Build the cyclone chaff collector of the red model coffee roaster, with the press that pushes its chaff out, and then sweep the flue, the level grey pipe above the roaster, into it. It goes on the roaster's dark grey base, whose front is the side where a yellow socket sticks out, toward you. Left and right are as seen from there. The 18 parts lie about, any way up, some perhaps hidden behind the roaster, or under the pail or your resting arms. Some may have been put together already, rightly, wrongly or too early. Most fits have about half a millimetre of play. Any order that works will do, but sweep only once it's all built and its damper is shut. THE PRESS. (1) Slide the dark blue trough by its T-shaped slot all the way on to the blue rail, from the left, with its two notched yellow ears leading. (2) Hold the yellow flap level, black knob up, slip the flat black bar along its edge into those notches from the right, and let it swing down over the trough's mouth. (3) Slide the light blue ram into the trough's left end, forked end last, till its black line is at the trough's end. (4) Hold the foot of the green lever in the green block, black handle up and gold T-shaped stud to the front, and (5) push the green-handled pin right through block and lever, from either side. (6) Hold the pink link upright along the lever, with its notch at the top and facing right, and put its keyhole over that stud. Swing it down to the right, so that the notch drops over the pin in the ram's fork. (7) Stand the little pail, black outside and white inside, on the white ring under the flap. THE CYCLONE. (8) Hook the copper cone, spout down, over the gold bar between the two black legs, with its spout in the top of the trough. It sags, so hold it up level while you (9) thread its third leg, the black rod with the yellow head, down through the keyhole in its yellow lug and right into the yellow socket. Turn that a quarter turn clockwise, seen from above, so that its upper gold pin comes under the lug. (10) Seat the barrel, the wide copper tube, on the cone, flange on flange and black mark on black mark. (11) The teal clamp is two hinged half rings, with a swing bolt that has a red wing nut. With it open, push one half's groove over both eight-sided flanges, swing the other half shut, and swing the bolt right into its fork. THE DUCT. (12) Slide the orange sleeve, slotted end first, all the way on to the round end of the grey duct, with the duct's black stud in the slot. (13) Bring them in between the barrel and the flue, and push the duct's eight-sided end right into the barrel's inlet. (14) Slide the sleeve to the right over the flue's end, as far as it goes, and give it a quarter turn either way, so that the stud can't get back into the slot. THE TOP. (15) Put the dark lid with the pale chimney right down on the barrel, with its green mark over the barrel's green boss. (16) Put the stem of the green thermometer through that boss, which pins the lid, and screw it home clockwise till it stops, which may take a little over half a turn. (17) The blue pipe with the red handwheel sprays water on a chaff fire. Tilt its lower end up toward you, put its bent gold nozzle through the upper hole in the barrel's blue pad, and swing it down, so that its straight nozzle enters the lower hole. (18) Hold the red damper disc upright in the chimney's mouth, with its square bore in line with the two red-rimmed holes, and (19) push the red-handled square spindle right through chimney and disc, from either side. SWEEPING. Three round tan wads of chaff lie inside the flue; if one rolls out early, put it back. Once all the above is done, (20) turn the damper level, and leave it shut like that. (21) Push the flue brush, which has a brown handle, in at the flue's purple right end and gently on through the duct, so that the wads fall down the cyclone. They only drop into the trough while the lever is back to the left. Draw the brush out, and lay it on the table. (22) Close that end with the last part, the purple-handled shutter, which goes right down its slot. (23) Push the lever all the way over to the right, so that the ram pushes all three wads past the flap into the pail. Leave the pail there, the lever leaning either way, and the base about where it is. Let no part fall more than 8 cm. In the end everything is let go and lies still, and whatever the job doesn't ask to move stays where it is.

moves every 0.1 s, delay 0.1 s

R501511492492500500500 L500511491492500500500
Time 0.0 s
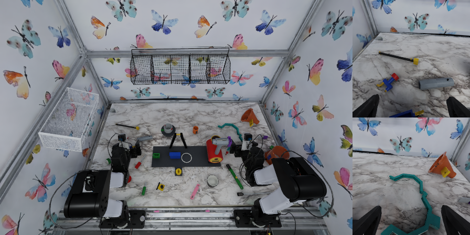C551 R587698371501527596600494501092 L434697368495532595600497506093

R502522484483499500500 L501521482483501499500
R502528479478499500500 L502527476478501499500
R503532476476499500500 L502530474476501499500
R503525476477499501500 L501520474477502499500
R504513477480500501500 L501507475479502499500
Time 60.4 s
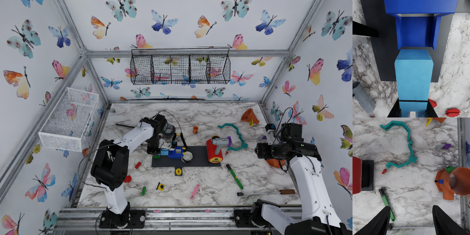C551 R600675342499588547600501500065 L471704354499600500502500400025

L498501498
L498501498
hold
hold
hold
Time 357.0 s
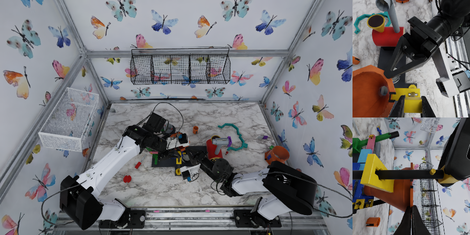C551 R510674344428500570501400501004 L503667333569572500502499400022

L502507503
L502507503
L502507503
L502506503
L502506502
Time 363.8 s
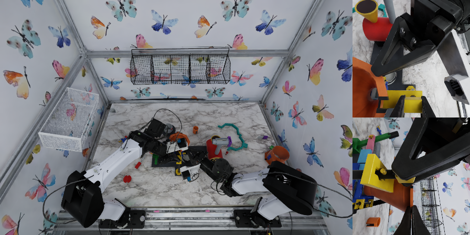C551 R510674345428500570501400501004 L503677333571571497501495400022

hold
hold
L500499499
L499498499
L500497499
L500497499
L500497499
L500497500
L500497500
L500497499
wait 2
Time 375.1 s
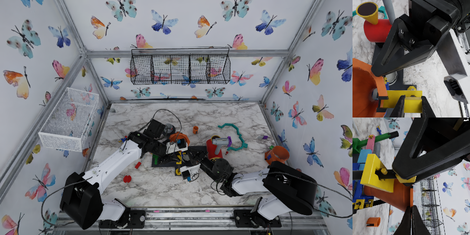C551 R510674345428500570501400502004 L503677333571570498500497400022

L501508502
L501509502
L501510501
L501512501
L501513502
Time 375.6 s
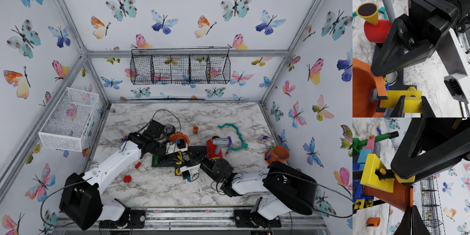C551 R510674344428500570501400502004 L503677333572570499500498400022

L500500500500500500490
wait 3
L498501498498500502490
L496502495497500503490
L496501495497500503490
L497502495495500505490
L498501495493500508490
L501500498495500507490
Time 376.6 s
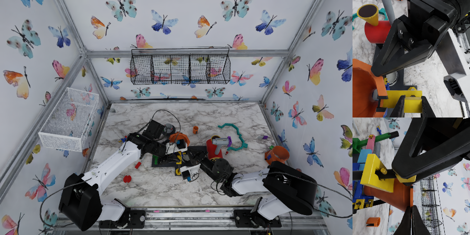C551 R510674344428500570501400502004 L503676333572570498500498400022

L503502500496500505490
L501505501497500504490
L501505501498500504490
L501505500498500503490
L501505500498500503490
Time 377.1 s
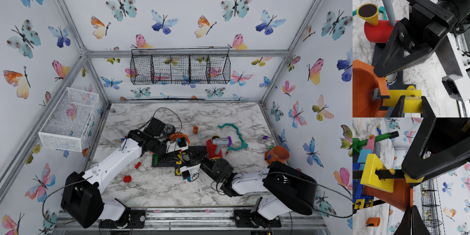C551 R510674344428500570501400501004 L503675333570571497500496400022

L501505500498500503490
L501505500498500503490
L501505500499500503490
L501503500
hold
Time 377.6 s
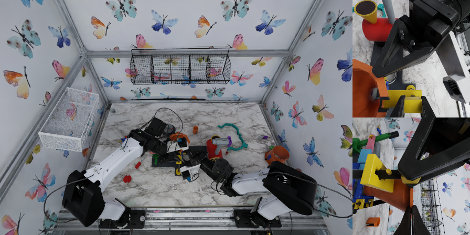C551 R510674344428500570501400501004 L503676333569573496500495400022

hold
hold
hold
L500500501499499499490
L499500501498499499490
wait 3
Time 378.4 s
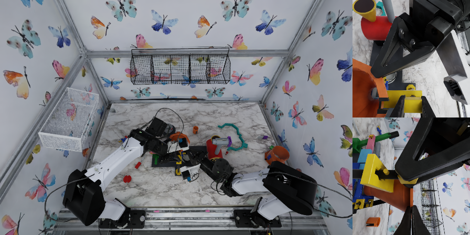C551 R510674344428500570501400501004 L503676333568573496500495400022

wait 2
L500499500
L500499501499500497490
L500500501
hold
L500502501
L500503500
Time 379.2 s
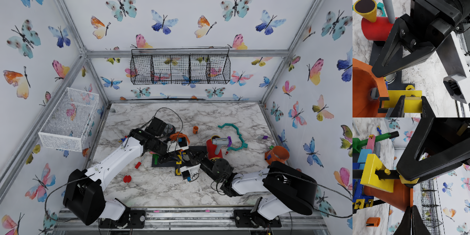C551 R510674344428500570501400501004 L503676333569572495500493400022

L500503500
L500503501
L501504501
L501505501
L501505501
L501506501
L501507502
L501507502
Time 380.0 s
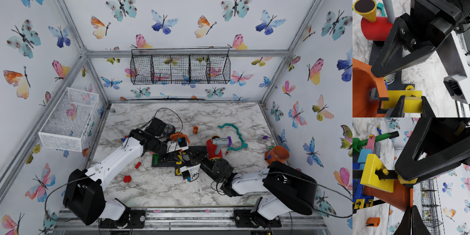C551 R510674344428500570501400501004 L503677333570572495500493400022

L501508501
L501509501
L501510501
L500511501
L500500500500500500490
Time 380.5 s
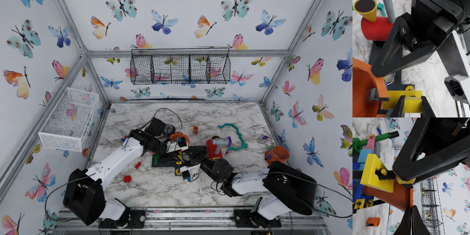C551 R510674344428500570501400501004 L503677333570571495500492400022

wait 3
L500498501
L501496501501500500490
L500496501502500499490
L500497500503500498490
L500497500503500498490
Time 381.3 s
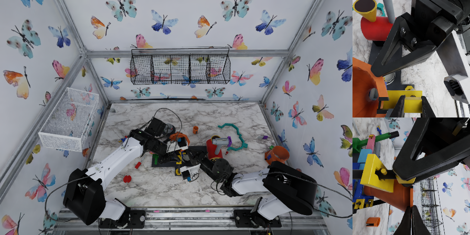C551 R510674344428500570501400501004 L503677333570571494501492400022

L500497500503500498490
L500497500503500498490
L500497500503500498490
L500497500503500498490
L500497500
L500497500
hold
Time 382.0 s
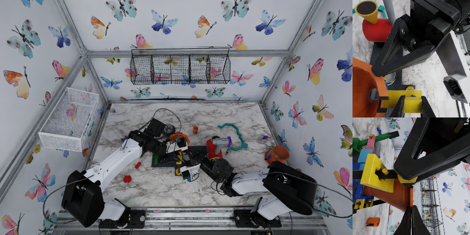C551 R510674344428500570501400501004 L503676333571570496500494400022

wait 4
L501500501500500499490
L500501501
hold
L500501500
L500501500
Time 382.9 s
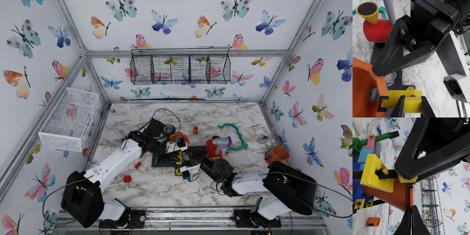C551 R510674344428500570501400501004 L503676333572569496501494400022

L500502500
hold
hold
hold
L501501501
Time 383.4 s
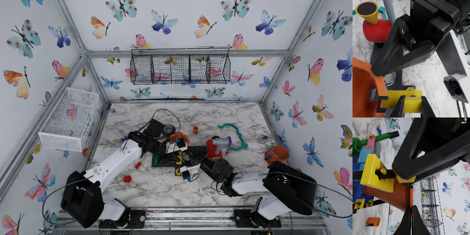C551 R510674344428500570501400501004 L503677333572569496500494400022

L501502501
L501503501
L501504501501500500490
L501505500
L502507500
L502508500
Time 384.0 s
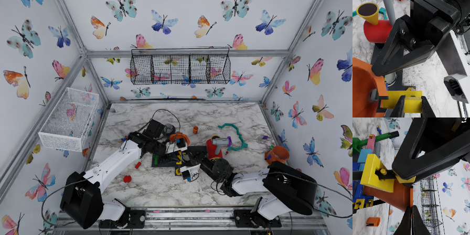C551 R510674344428500570501400501004 L503677333573568497501495400022

L502510500
L502511501
L502512501
L501513501
L501514501499501503490
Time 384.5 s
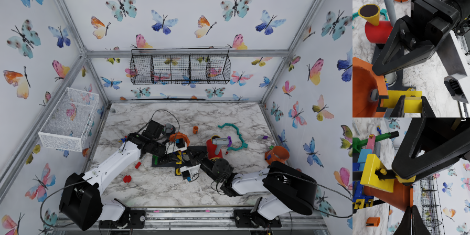C551 R510674344428500570501400501004 L503677333574567498501496400022

L501515501499501503490
L501516501499501504490
L500516501499501504490
L500516501499501504490
L500516501499501504490
L500516501499501504490
L500516501499501504490
L500516501499501504490
L500516501499501504490
L500516501499501504490
L500514500498501503490
L500512500498501503490
L500510500498501503490
L500508499499501502490
L500506499
L500504499
L500502499499501501490
L500501499
L498502499500500503490
L497502499500499505490
L497503498501499509490
L498503498503500512490
L500500499504500511490
L502498500503500507490
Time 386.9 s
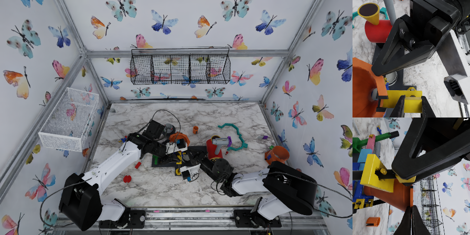C551 R510674344429500570501400501004 L503677333572570499501497400022

L501498500501500504490
L501499500501500503490
L501498500500500503490
L501498500500500503490
L501498500
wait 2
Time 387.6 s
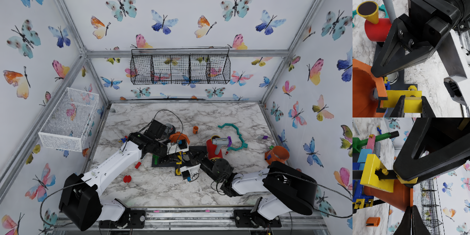C551 R510674344429500570501400501004 L503676333569572500501499400022

hold
L501502501
L501503501
L500502500
hold
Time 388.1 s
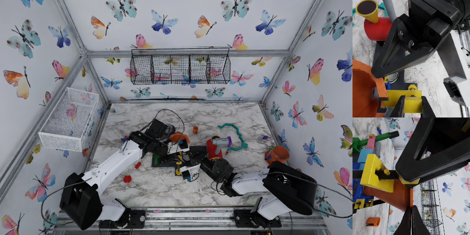C551 R510674344429500570501400501004 L503676333568574500501499400022

hold
hold
L500500500
L500501500501500499490
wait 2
L500502500
L500502500
L500502500
hold
L500500500
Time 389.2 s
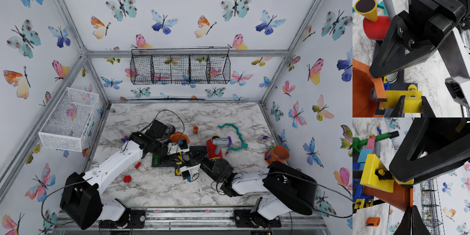C551 R510674344429500570501400501004 L503677333568574500501499400022

hold
L499500500
hold
L499500500
L499501500
L499502500501500499490
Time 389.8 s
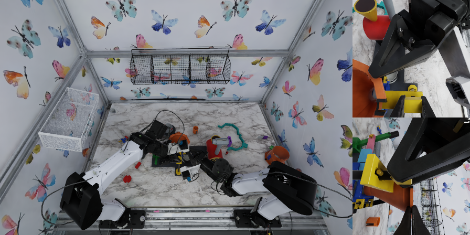C551 R510674344429500570501400501004 L503678333568573500501499400022

L498502501
L498503501
L499502501
L499503500
L499504500
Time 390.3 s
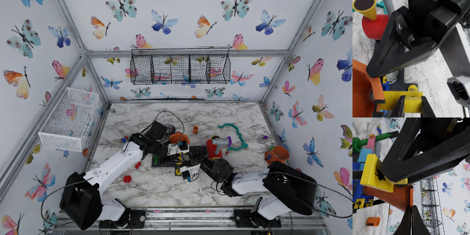C551 R510674344429500570501400501004 L503679333568573501501500400022

L499504500
L500503500
L500502500
L500503500
L499502500
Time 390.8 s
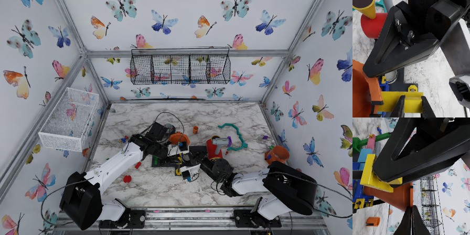C551 R510674344429500570501400501004 L503680333568573501501500400022

hold
hold
hold
hold
hold
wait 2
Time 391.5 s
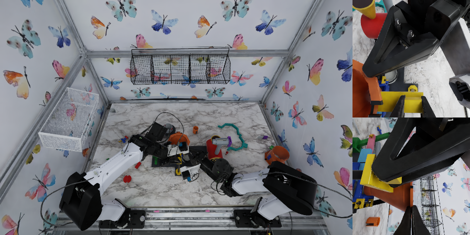C551 R510674344429500570501400501004 L503680333568573501501500400022

L500501500500500500514
L500501500500500500509
L500501500500500500505
hold
hold
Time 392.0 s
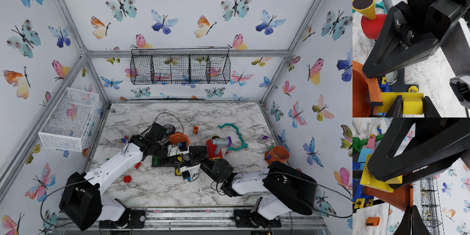C551 R510674344429500570500400501004 L504681333569572501501501400030

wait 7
L491497493496500502500
L482493487493500503500
L478488491495500504500
L479484498500499503500
L488480502502494504500
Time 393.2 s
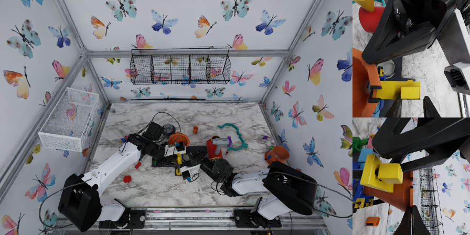C551 R510674344428500570500400500004 L498680331566575498503495400030

L495476505503488505500
L498473506502481506500
L498472505500476507500
L497473503497472507500
L496474504496470507500
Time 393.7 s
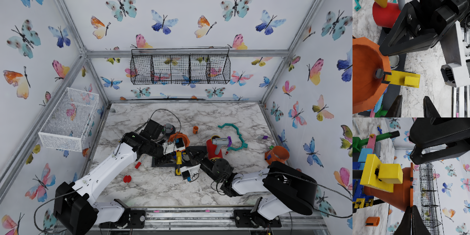C551 R510674344429500570500400500004 L497673331560579508518496402030

L496476505496469507500
L496477505496468507500
L495479505496468507500
L495481505496468507500
L495486506496468507500
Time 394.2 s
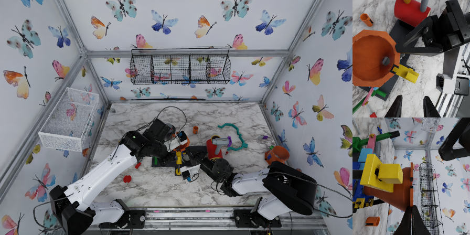C551 R510674344429500570500400500004 L497665330548585521549493413030

L496490506495469507500
L496494506496469507500
L497494506496469507500
L498497505497469506500
L498498506497469506500
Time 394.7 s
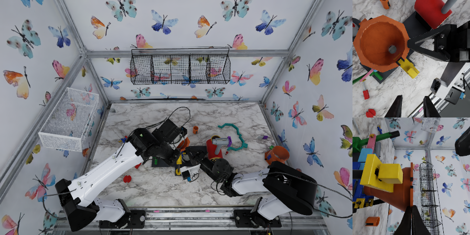C551 R510674344429500570500400500004 L498662330531591527576493436030

L498501505497469506500
L499502505497469506500
L500505505497470505500
L501507504497470505500
L501508505498472504500
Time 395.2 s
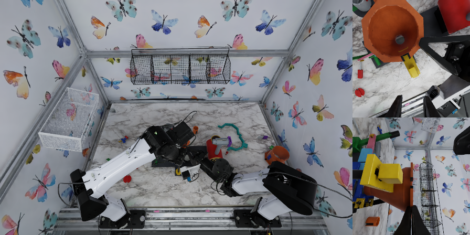C551 R510674344429500570500400500004 L499664329516595527592495462030

L502506505499475504500
L502505505500478503500
L501501505502484502500
L501501505502486502500
L501502505502486503500
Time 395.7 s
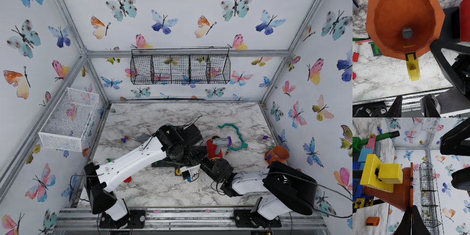C551 R510674344429500570500400500004 L501668329506597524599497486030

L503504506501486503500
L503505506501487504500
L501502505502490503500
L500499505503493502500
L498497504504496502500
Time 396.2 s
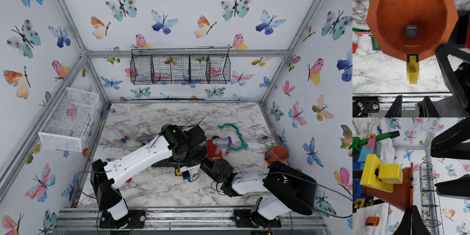C551 R510674344429500570500400500004 L502670329502598522600499499030

L499497505504498502500
L499497505504498502500
L499497505504499502500
L499497504503499502500
L499498504
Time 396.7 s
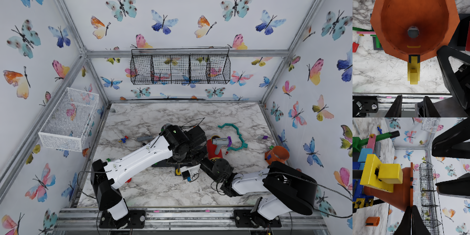C551 R510674344429500570500400500004 L502670329501597524600499501030

L499500502
hold
hold
hold
hold
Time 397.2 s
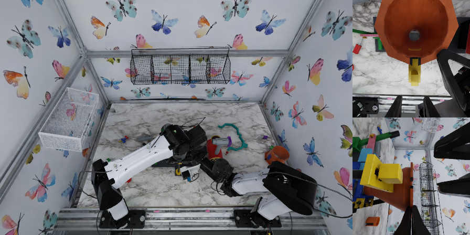C551 R510674344429500570500400500004 L501669330499597526600500502030

L502503501
L503505503500499499500
L505506505501499498500
L506506506501499497500
L506508507501499497500
L504510506
L502512505500498499500
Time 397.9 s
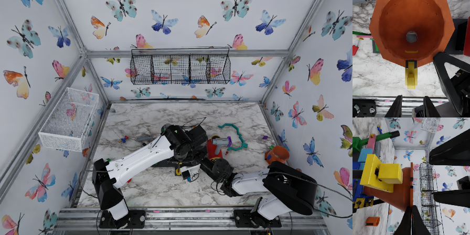C551 R510674344429500570500400500004 L503671331501596527600499502030

L501513504
L501512504
L500512504
L499511504500499500500
L498512505
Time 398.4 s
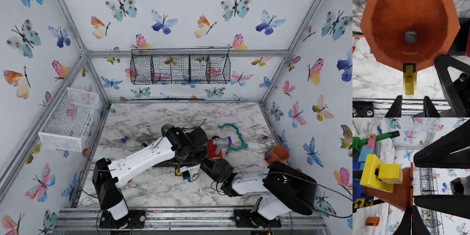C551 R510674344429500570500400500004 L503674331500597526600499503030

L498509505
L497510505500499500500
L497510505
L496512505499499501500
L497510504
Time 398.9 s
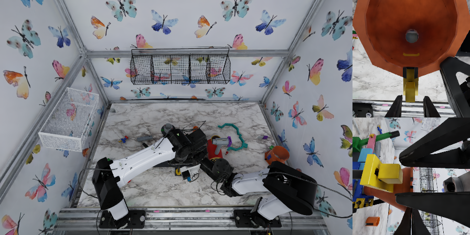C551 R510674344429500570500400500004 L503677332499597526600500503030

L498506504
L498506503
L498505503
L498505503
L498505503
L498504502
